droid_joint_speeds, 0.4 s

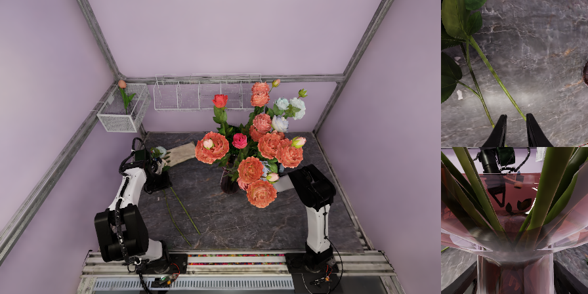R joints 23 121 53 69 -68 2, 351 9 129, 0 100 -1, 100 0 -1, 78. L joints 13 84 63 -57 20 1, 296 312 115, 26 -30 -92, 12 -93 34, 23. Camera -121 60 878, 65 0 -76, 0 -100 -1

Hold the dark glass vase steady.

[0.00, -0.01, -0.01, -0.01, 0.01, -0.01, 0.61, -0.03, -0.17, -0.19, 0.23, 0.12, 0.04, 0.75]
